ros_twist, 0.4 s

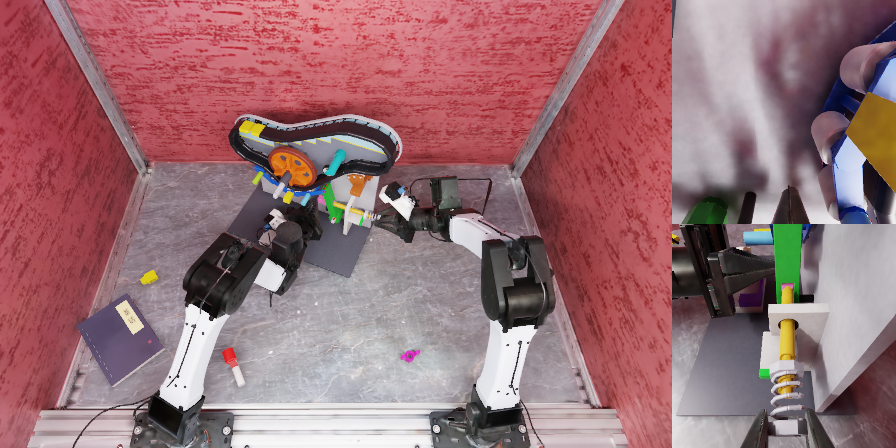R 472 -123 112, 33 80 -49, 92 -38 0, 22. L 532 51 102, 96 -30 0, 11 33 94, 0. Camera -132 21 962, 57 -3 -82, -1 -100 3

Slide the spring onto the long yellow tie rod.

right_twist: {linear: {x: 0.007, y: 0.013, z: -0.001}, angular: {x: 0.00, y: 0.00, z: 0.00}}
right_gripper: {position: 0.000}
left_twist: {linear: {x: 0.000, y: 0.000, z: 0.000}, angular: {x: 0.00, y: 0.00, z: 0.00}}
left_gripper: {position: 0.000}
